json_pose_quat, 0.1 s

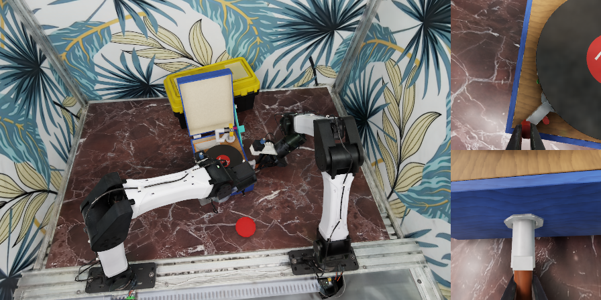R 343 -160 24, -18 71 -69, 98 17 -9, 15. L 229 27 110, 47 18 -86, 35 -94 0, 11. Camera -139 -7 882, 55 -3 -84, -8 -100 -1
{"right": {"position": [0.343, -0.160, 0.024], "rotation": [0.329, -0.606, -0.689, -0.223], "gripper": 0.015}, "left": {"position": [0.229, 0.027, 0.110], "rotation": [0.047, -0.949, -0.173, -0.258], "gripper": 0.011}}

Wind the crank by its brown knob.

{"right": {"position": [0.316, -0.163, 0.037], "rotation": [0.354, -0.615, -0.679, -0.190], "gripper": 0.000}, "left": {"position": [0.221, 0.030, 0.093], "rotation": [0.069, -0.958, -0.162, -0.228], "gripper": 0.000}}
